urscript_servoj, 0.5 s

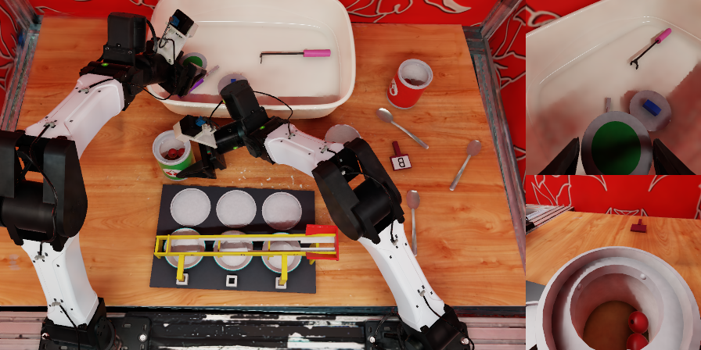R joints 39 147 104 3 -61 -34, 357 174 40, -26 92 -30, 96 26 -2, 76. L joints -8 120 89 -13 25 22, 540 155 116, 59 -51 -62, -65 -76 1, 62. Camera -12 18 860, 38 -3 -93, 1 -100 3
servoj([0.6880, 2.5572, 1.8107, 0.0578, -1.0730, -0.5999]) # right
rq_move(35) # right
servoj([-0.1316, 2.0958, 1.5594, -0.2271, 0.4364, 0.3780]) # left
rq_move(74) # left

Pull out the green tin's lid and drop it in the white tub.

rq_move(153) # right
servoj([-0.1299, 2.0948, 1.5604, -0.2276, 0.4375, 0.3792]) # left
rq_move(1) # left
